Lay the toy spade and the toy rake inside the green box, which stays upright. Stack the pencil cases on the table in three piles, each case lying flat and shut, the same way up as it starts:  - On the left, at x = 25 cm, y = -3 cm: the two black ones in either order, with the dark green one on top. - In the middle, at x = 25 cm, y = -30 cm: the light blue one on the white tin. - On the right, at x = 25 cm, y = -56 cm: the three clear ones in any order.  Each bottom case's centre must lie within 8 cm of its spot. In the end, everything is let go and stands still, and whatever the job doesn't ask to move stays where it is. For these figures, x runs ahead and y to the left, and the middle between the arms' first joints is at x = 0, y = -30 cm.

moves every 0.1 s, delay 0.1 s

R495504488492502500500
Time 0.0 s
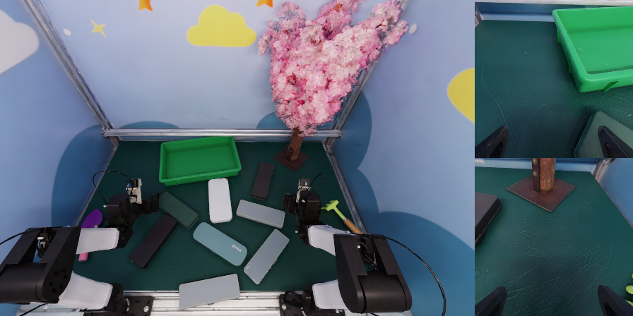C549 R570692361520554582598489484092 L409692364500547588600497502093

R491508477484504501500
R486505465481508501500
R486497461482512501500
R490497463484513501500
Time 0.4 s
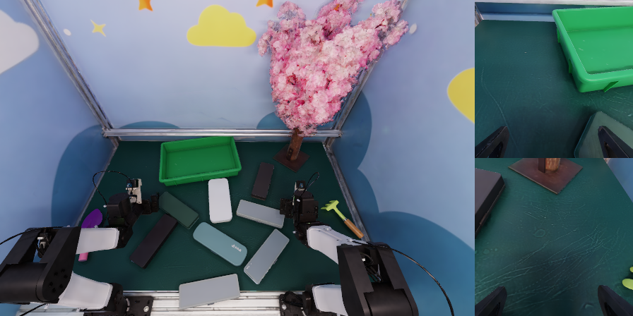C549 R565693355520564574598487485092 L409692364500547588600497502093

R493498459484516501500
R493498456484518500500
R493495458486517500500
R492493458487519501500
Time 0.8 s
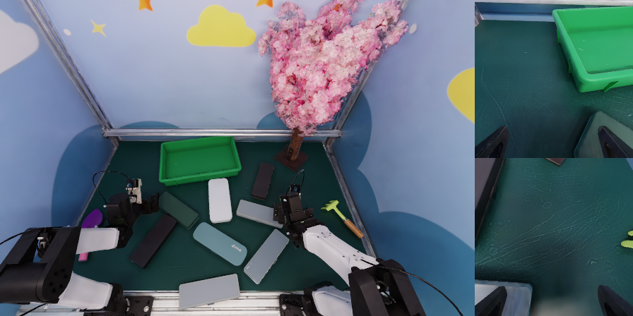C549 R558693344525574562597486478092 L409692364500547588600497502093

R492493456487521501500
R493493461489519500500
R492493461489520501500
R492493459489521502500
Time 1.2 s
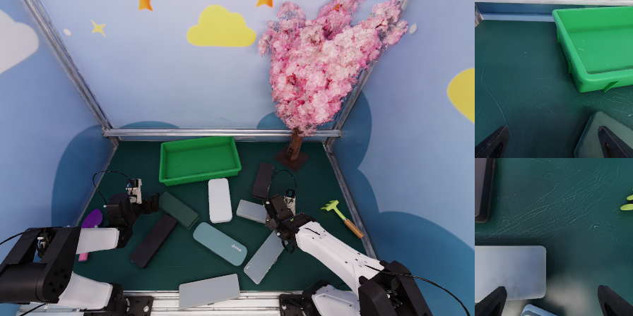C549 R551690334528582550594487468092 L409692364500547588600497502093

R493493464491518502500
R489492464491518504500
R486494462490519506500
R485495466491517506500
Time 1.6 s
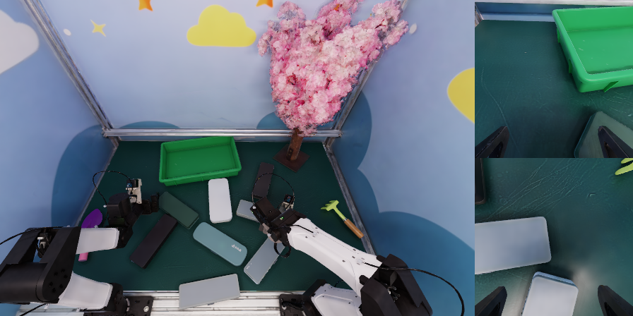C549 R545689325530587540589490456092 L409692364500547588600497502093

R483497467491516508500
R485499470492516508500
R484499473493514508500
R486498477494512507500
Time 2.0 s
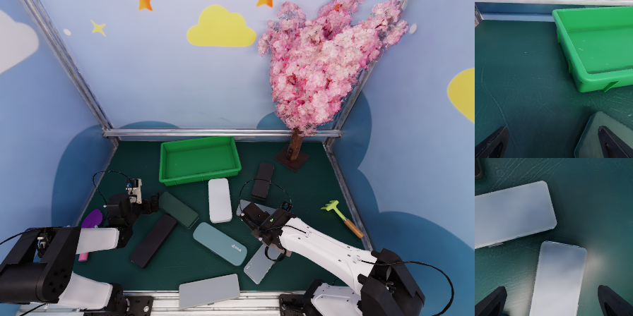C549 R537688317525592531584495446092 L409692364500547588600497502093

R493498484495509504500
R496499486495508503500
R497500487495507502500
R496501487495506501500
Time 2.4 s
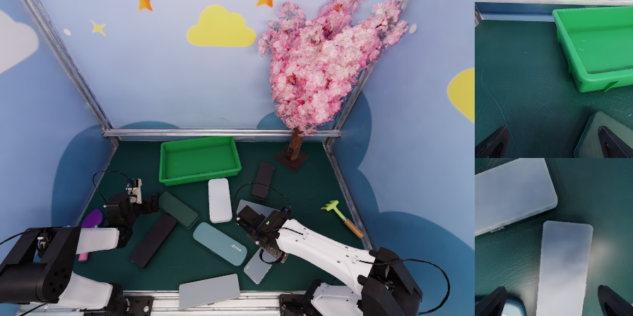C549 R533689313520595526580500440092 L409692364500547588600497502093

R497501488495505501500
R498501488496504501500
R499500489496504501500
R498500489496504501500
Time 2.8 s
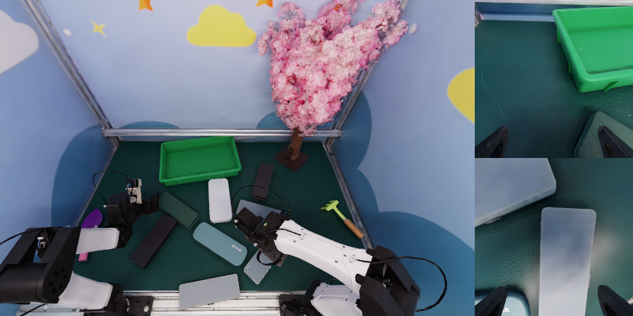C549 R530690310517596522577501437092 L409692364500547588600497502093

R500500490497504500500
R502500492497503499500
R504499494498502498500
R505499495498501497500
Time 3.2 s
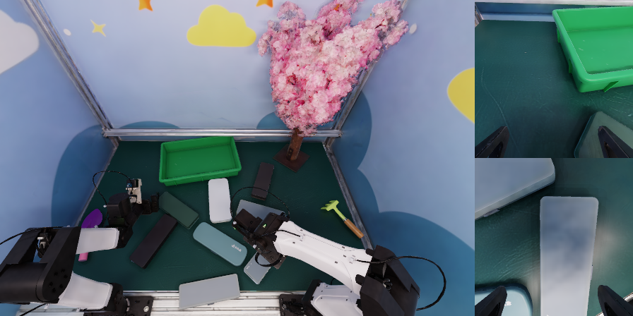C549 R529691309515597520576502435092 L409692364500547588600497502093

R505499496498501497500
R505499496498501497500
R505499496498500497500
R505499497499500497500
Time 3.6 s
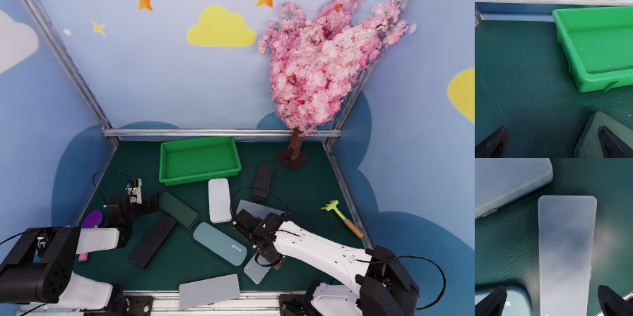C549 R529691308515597519575501434092 L409692364500547588600497502093

R503498498
R501498500
R501498501
R500498502
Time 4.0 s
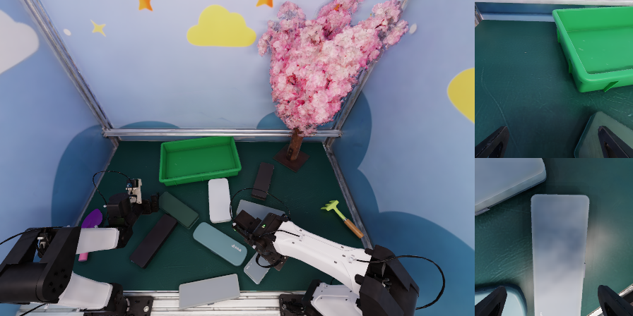C549 R530691307517597518575499434092 L409692364500547588600497502093

R500499502
R500499502
hold
hold
R501504504503502503500 L500498495496501500500
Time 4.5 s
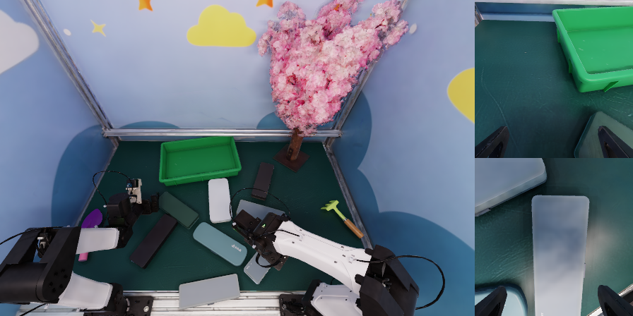C549 R530690307518597518575499434092 L409692364500547588600497502093

R502509506505504506500 L500496491491503500500
R502515505504504505500 L510493480489508500500
R502519503502503504500 L520490473490513500500
R499518504502502502500 L524497469490514500500
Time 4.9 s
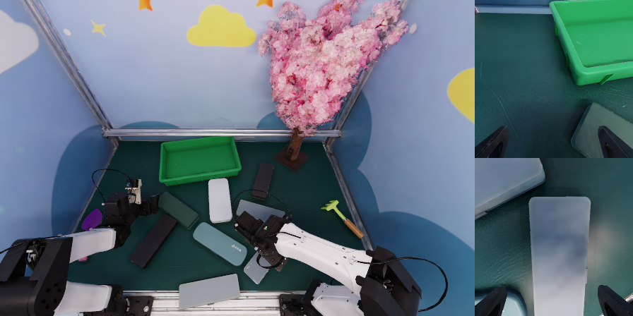C549 R531693308516597520574501433092 L411690361503553585600497499093

R498518503 L528502465489516500500
R499519502 L532506460488519501500
R500517501 L531506461489518501500
R501516501 L531505460491519501500
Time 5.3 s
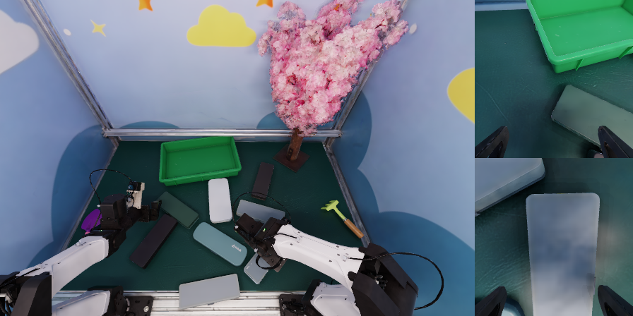C549 R530697308516597520573502432092 L418686352514558581599497485093

R501516500500500501500 L532506459491519501500
R502515500 L529508461491517501500
R503514499499500500492 L531503463492518502500
R503513499499500500492 L532499463493519503500
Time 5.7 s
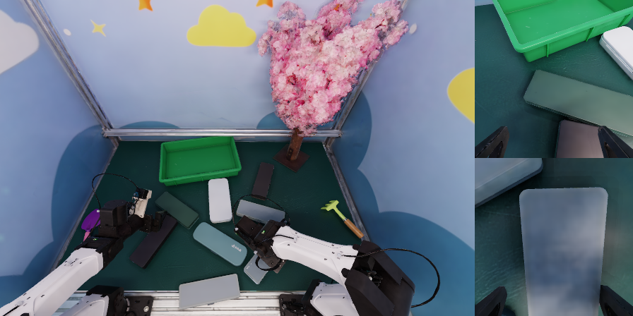C549 R530701308516597520573503432090 L426685342526561574595497469093

R503512498 L528498467494517502500
R504509498499500500465 L528496467495517503500
R504507498499500500465 L528497466495517503500
R503506498499500500481 L527496469496516503500
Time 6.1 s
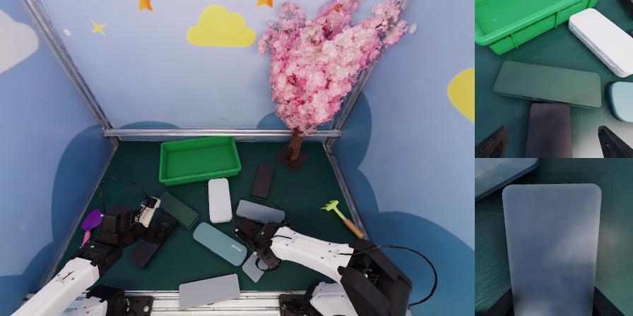C549 R531702308516597520573502432069 L435685332537566565588497453093

R505506497498500499482 L526494470497516503500
R507506496498500498482 L526494469497516504500
R508506495498500498482 L523494472497514504500
R509494494497500497490 L523493472498514504500
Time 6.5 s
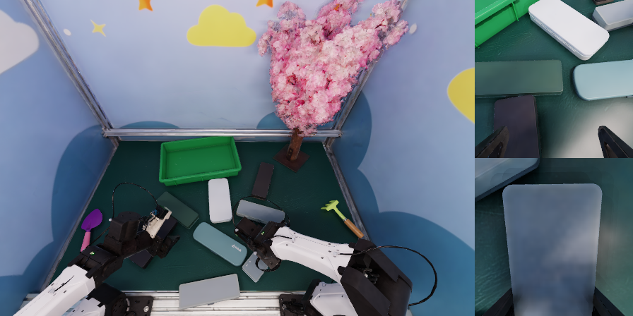C549 R531702308516597520573502432068 L445684322547569555578497438093

R510483493497500497490 L524494471498514504500
R510478493497500497490 L522494474498512504500
R507470498499503500490 L523495474498512504500
R508466499500507500490 L523496474497511505500
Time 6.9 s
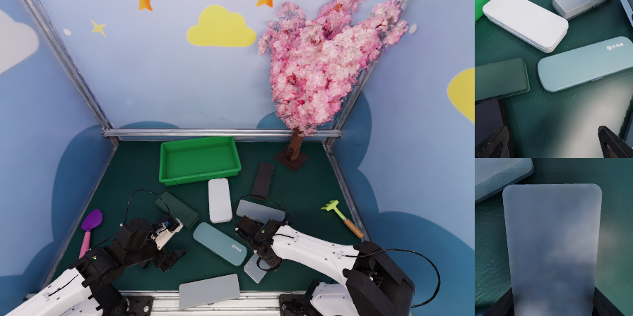C549 R532698307518597518573499432068 L454684312553573544565499424093

R509469499499508500490 L523496475497510504500
R515477506500512501490 L523497475497510505500
R522485512501516502490 L524496475498509505500
R523490514501517502490 L523494477498509504500
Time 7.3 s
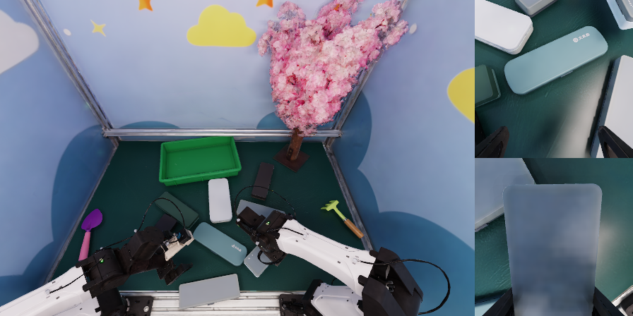C549 R534690310519597518567501426068 L462684302555577533551500414093

R521496519502517503490 L524494476499509503500
R520500523503517503490 L525495475499510503500
R519504523503516503490 L524496476499509503500
R517511519502514502490 L526495477499509502500
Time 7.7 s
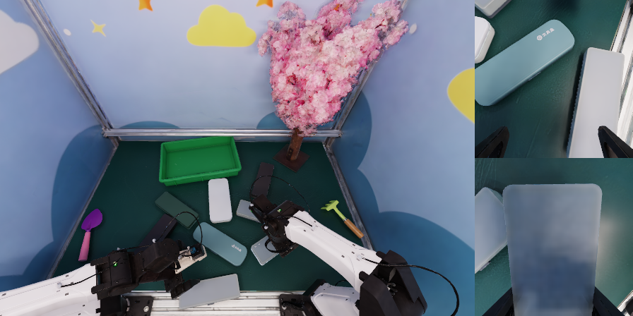C549 R542689315521597514550502414068 L470685292554581522537500407093

R515515514501513502490 L524495481499508502500
R515517510500512501490 L523495482500507501500
R514518505499510501490 L521494486500506499500
R510514502499507501490 L516493492500503498500
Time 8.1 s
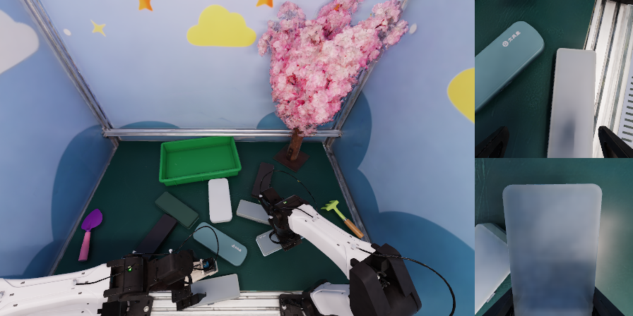C549 R548692319523597511538502407068 L476686284552584514525500403093

R506514500499506501490 L513494494500502498500
R503515498499505501490 L512496494500502499500
R503517496499505500490 L512498493500503499500
R503516496499504500490 L511498495500503499500
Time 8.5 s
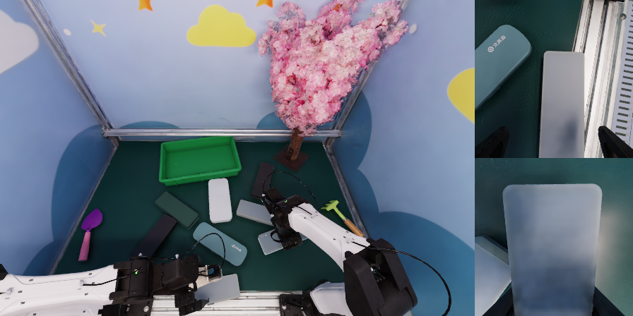C549 R550695320524597509533501405068 L479687281551585511521500402093

R503514497499504501490 L511497495500502499500
R503513498499504501490 L511496495500503499500
R503513497499505500490 L511496494500503499500
R502512496499504500490 L510496496500503498500
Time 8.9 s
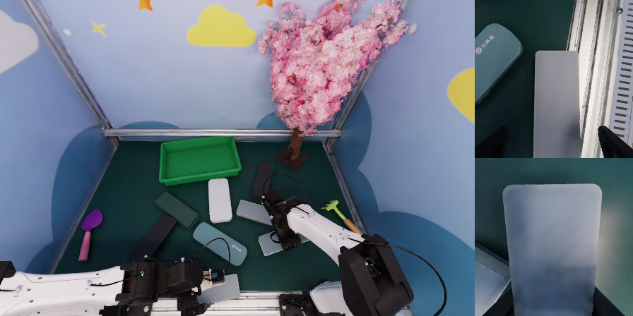C549 R550698319525597508530500405068 L480689279549587509518500402093

R502509496499503501490 L508495497
R502507497 L507494499
R502506497 L506493499
R502506497 L506494499
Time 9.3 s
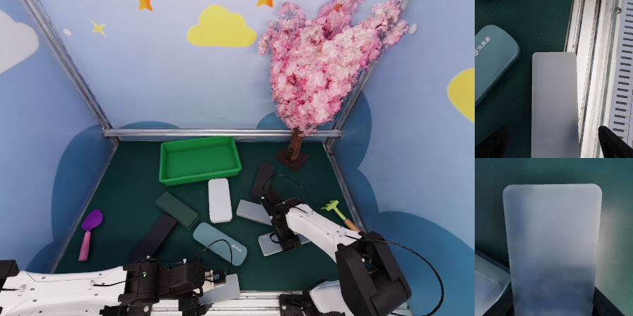C549 R550699319525596507528500404068 L481689279549587509517500401093

R502506496 L506494499
R501504497 L505494499
R499502498 L504496499
R499501500 L502498499
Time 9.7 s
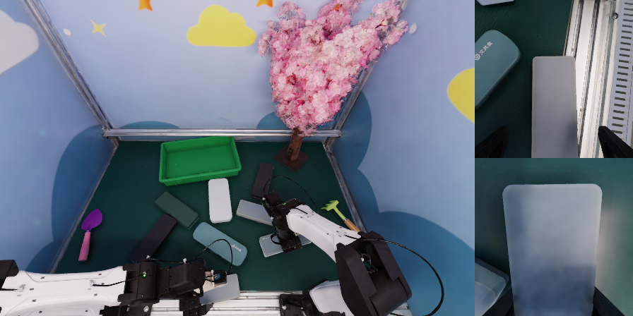C549 R551700319525597506527499404068 L482688279550586509517500401093

hold
hold
hold
hold
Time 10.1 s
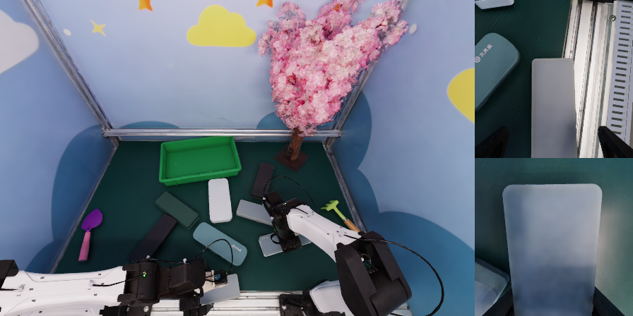C549 R551700319525597506527499404068 L483687279551586509516500401093

R499506502 L501514501501498499500
R499511505501500500490 L503528501501497498500
R500510503500500500518 L499535501500497499500
R501506500500500499518 L494535502500497501500
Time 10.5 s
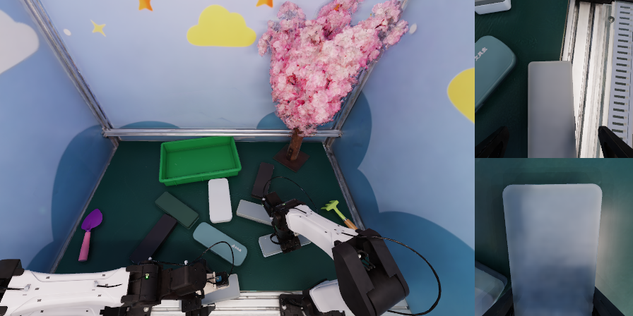C549 R551702319525597506527499404069 L484691278552585508515500401093

R501497500500500500515 L497525504500496500500
R501489499 L499520504501496499500
R501478499 L497521504500496500500
R501469499 L494522503500496501500
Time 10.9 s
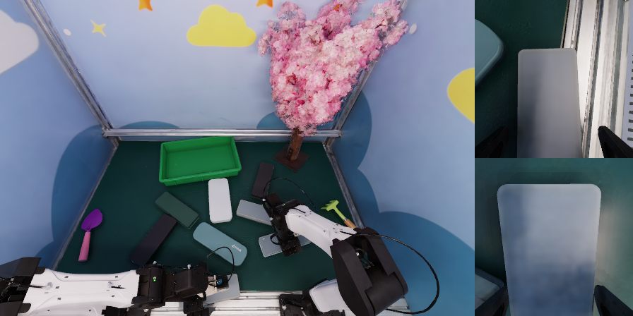C549 R551703318525597505526498404085 L483699278551586508515500401093

R503464504502493501500 L493520503500497501492
R506465505501486501500 L492518503500497502492
R515471505500479501500 L491514502500497502461
R521475506500474501500 L491511502500497503465
